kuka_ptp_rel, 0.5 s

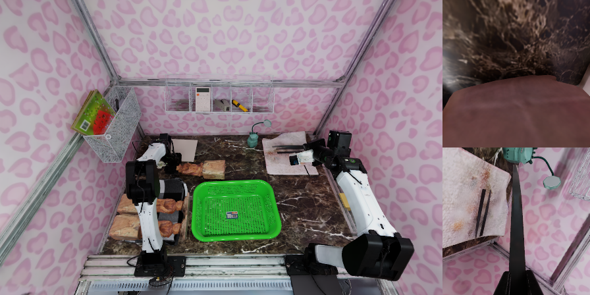R joints -7 75 72 -32 -12 -112, 396 -316 276, 81 11 -58, 52 31 79, 15. L joints 4 126 99 -53 13 -83, 459 292 30, 15 -21 -97, 98 -6 17, 72. Camera -119 52 889, 65 0 -76, -1 -100 -1

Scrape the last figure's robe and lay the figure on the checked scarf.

R: PTP_REL {A1 0.48, A2 0.01, A3 0.04, A4 -0.02, A5 0.25, A6 0.02}
R: GRIP(0.0)
L: PTP_REL {A1 -0.14, A2 -0.50, A3 -0.41, A4 0.47, A5 -0.18, A6 -0.12}
L: GRIP(13.4)
